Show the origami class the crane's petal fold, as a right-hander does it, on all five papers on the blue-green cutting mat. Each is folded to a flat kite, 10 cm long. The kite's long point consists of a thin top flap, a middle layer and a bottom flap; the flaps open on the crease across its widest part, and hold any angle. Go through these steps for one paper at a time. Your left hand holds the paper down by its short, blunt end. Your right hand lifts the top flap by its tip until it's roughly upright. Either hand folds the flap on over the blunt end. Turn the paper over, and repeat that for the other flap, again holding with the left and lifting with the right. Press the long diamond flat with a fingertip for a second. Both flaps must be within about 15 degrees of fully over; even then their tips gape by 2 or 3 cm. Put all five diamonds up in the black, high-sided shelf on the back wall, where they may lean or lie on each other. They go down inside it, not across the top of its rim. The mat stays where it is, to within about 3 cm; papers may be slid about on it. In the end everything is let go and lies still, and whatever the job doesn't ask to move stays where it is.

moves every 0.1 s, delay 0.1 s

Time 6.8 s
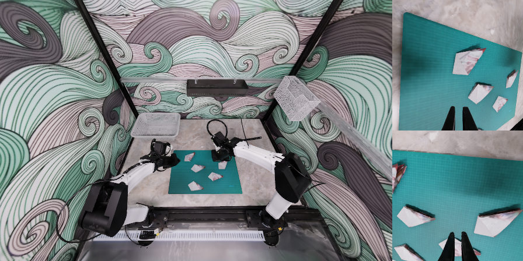C549 R535682342482596519598516515006 L472681336550577540580442512007

R477516480482497502500 L533501490491508484495
R478515481483497502500 L533501492492507484500
R482512482485497501500 L530501493493507485500
R486510484487498501500 L527501493494506486500
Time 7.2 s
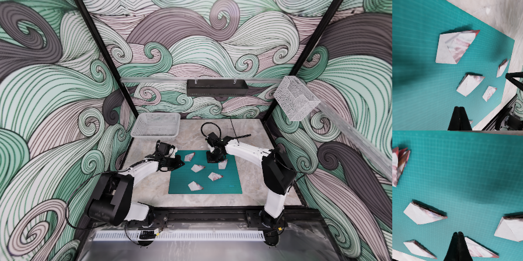C549 R527687339479598505597520515000 L481684332561574528573433514000

R491506486490498500500 L521500495495505489500
R495504488492499500500 L518501495496504490505
R498502490494499499500 L515501494496504491500
R499501491495499499500 L514502494496504492500
